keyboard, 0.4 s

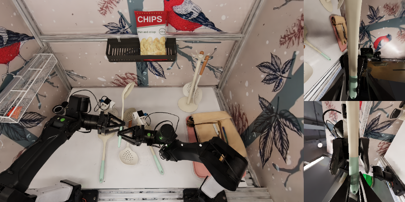R -130 582 304, -97 -24 -2, -24 96 16, 19. L -131 570 334, 96 27 0, 27 -95 -16, 45. Camera 874, 0 77 64, 100 0 0

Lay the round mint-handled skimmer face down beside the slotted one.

R> x19 L> a1 k1
